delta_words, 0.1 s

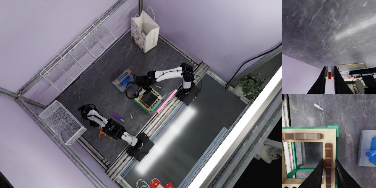R 17 1386 393, -23 94 -25, -74 0 68, 28. L -317 1438 140, 10 94 -33, 96 0 29, 17. Camera 1498, 0 96 27, 100 0 0

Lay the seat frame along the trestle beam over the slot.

R left 3 up 12 away 4 tipleft 1 close 28 L right 2 up 8 away 20 tipaway 5 ccw 7 tipleft 6 close 17
